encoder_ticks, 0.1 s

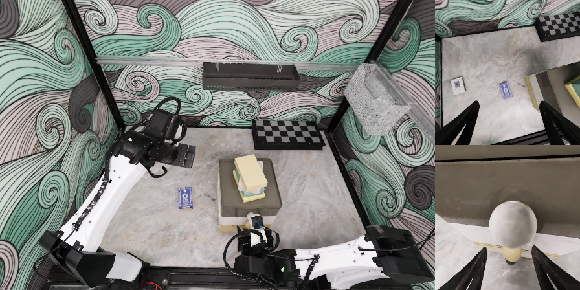R joints 89 76 30 -14 63 58, 153 -61 109, 90 22 -39, 23 -97 -2, 68. L joints -25 80 95 -70 -6 -12, 311 181 305, 58 -16 -80, -20 -98 4, 91. Camera -144 60 877, 66 -1 -75, 2 -100 2
3057,2914,2392,1886,2765,2711,68,1768,2956,3132,1257,1983,1912,91

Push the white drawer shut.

3138,2959,2424,1691,2809,2933,68,1768,2956,3132,1257,1983,1912,92
